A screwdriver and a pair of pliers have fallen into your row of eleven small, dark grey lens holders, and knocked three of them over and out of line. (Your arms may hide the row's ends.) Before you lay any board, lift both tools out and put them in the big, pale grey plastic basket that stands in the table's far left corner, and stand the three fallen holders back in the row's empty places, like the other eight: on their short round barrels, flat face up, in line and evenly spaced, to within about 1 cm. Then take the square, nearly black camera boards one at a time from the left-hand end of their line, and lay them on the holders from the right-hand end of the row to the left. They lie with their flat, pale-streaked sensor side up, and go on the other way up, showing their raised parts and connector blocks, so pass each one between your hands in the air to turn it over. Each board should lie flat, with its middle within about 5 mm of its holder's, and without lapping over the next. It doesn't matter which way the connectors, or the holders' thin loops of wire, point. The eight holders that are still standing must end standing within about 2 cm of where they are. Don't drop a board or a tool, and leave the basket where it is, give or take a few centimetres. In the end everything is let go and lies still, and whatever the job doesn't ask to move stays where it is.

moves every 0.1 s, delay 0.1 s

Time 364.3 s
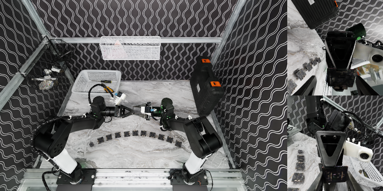C551 R483661354400498504504452588037 L485665351600502500502410456065

L502489506506498497500
L501490504505498498500
L501493502504499498500
L500496501
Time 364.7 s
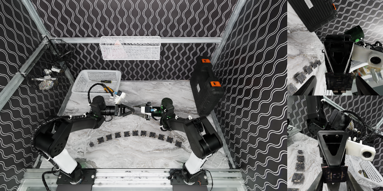C551 R484660354400498504505452587037 L485663352600501501501412453065

L500498500
R500502501
R500503501
R500503500
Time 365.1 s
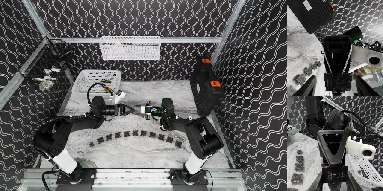C551 R484660354400498505505452587037 L485662352600499501500413451065

R500502500
R500502500
hold
hold
hold
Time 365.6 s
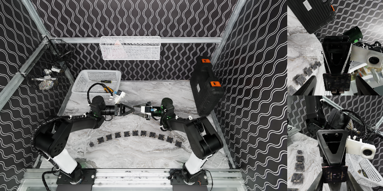C551 R484660354400498505505452588037 L485662352600499501500413451065

L500501500499500501466
L500501500499500501466
L500501500499500501481
L500501500499500500495
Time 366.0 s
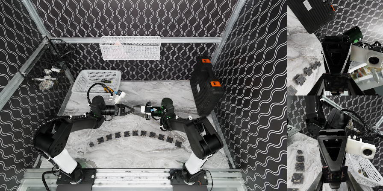C551 R484660354400498505505452588037 L486662352600500501500413451037

L500501500499500500495
L500501500499500500495
R500500499501499500521 L500501500499500500505
R500500499501499500521
R500500499501499500514
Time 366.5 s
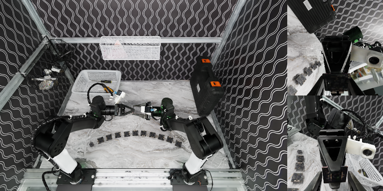C551 R484660354400499505505452588056 L486662352600500501500412452037

hold
hold
hold
R501500500 L493499500
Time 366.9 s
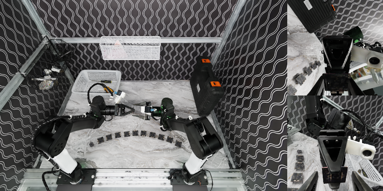C551 R484660354400499505505452587056 L485662353600500501501412453037

L487499500
R502500500 L481499499502499503500
L475500498503497505500
R502500500 L472501495505496508500
R502500500 L471501490507497510500
R503500500 L472508487506497512500
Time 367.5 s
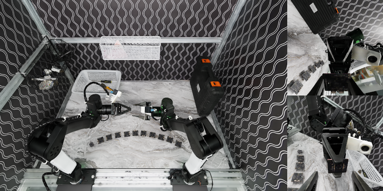C551 R484660354400499504504452587056 L478661354600505507508414450037

R503500500 L472514485505498513500
R504500500 L473518484505498515500
R504500500 L472519484505498516500
R505500500 L471518483506498517500
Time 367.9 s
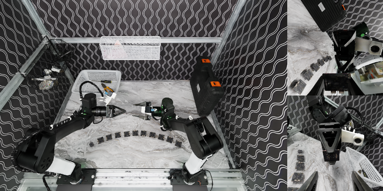C551 R484660354400499504504452587056 L471666350598518511521418447037

R505500499 L470515483507498518500
R505500499 L468515481508499520500
R505500499 L466517479508499523500
R505499499 L464519477508501525500
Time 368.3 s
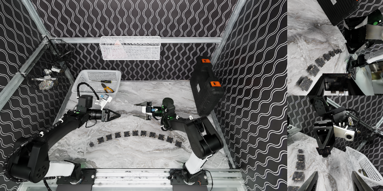C551 R485661354400499504504452588056 L462670347592535515537427443037

R506499499 L463521475507502527500
R506498498 L463521474507503528500
R506498498 L463521474506504528500
R506497498 L463519474505506528500
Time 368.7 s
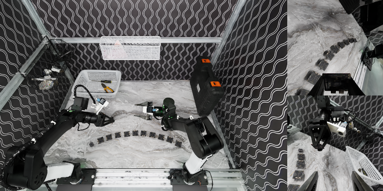C551 R486661354400499504504452588056 L452676342580557518554442439037

R506497498 L462518475505507528500
R506496498 L463518475504508528500
R506496498 L463518474503508528500
R506496498 L463517475502509527500
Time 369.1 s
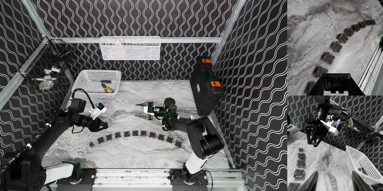C551 R488661354400499504504452588056 L442683336563576516564461433037

R506497498 L463516476502510527500
R505497498 L463516477501511526500
R505497498 L464516477500512526500
R505497498 L464517476499513526500
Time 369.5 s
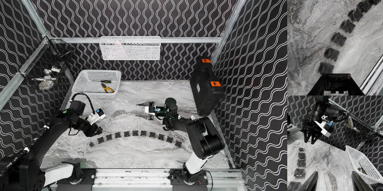C551 R489661354400499504504452588056 L432688331543590512565479427037

R505497497 L465519475498514526500
R505497497 L466521474497515525500
R504496498 L469523473495515523500
R504496498 L476519476495512518500
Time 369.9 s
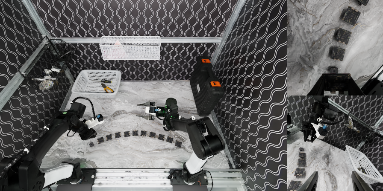C551 R489661354400499504504452587056 L423693327521597509559494419037

R504496498 L482517480495512515500
R504496498 L487516484495511513500
R503497498 L490517485495511511500
R503497498 L492516487495509510500
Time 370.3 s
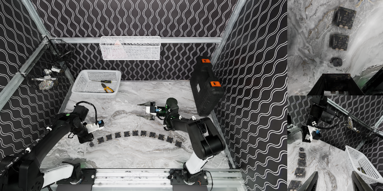C551 R490661354400499504504451587056 L419697325508600505550500414037

R503498499 L493512489496507507500
R503498499 L495511491496506505500
R503498499 L496511491496505504500
R502498499 L497513490496505504500
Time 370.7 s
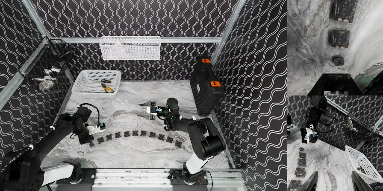C551 R491661354400498504505451587056 L418700325502600503546502411037

L497513489496505504500
L497510490496504503500
L497507490496503503500
L498505490496502502500
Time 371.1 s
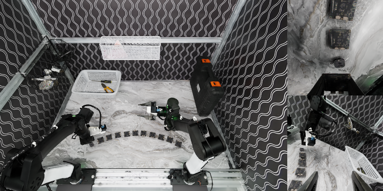C551 R491660354400498504505452587056 L418702325500600503543503410037

L498504489496502501500
L498504489496501501500
L498504489496501501500
L498503490497501500500
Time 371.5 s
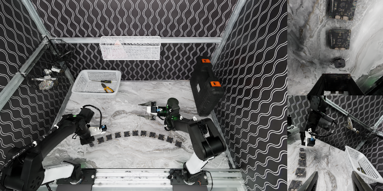C551 R491660354400498504505452587056 L418703324499600502542502409037

L498502492
L499500495
L500499497
L501498498
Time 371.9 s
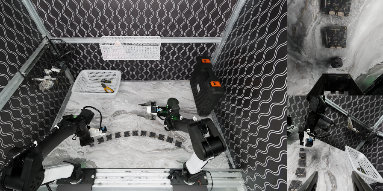C551 R491660354400498504505452587056 L417704323498600500541501409037

hold
hold
hold
hold
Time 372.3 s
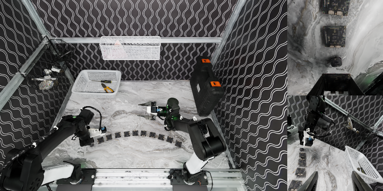C551 R491660354400498504505452587056 L417703322499600500541501409037

hold
L501506510503500499500
L502511519507501498500
L502511518507501499500
L500514513504500499500
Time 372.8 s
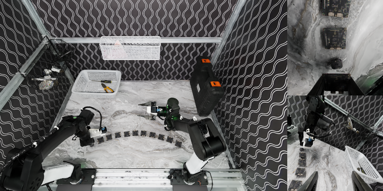C551 R491660354400498504505452587056 L418705324500600503540502408037

L498516507501499500500
L496518502
L496515502499499500500
L497511503
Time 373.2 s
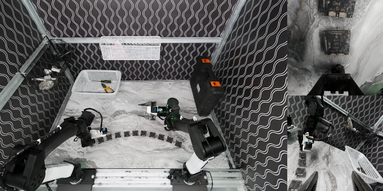C551 R491660354400498504505452587056 L417710323499600501540501408037

L498510504500499500500
L499510502
L499509502
L498507500499499501500
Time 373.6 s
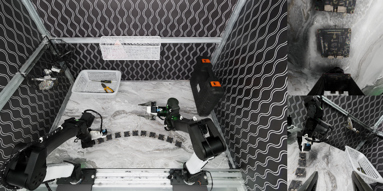C551 R491660354400498504505452587056 L417712322499600500540501408037

L498506499
L498506498
L498505499
L499503502
